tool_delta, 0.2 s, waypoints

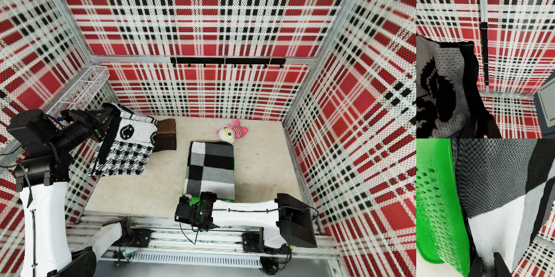R 3 727 248, 10 71 70, 10 -70 70, 9. L -324 365 399, 44 11 89, 3 -99 10, 9. Camera 862, 0 79 62, 100 0 0

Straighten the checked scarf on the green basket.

R497499501500499499491 L500500500500500500491
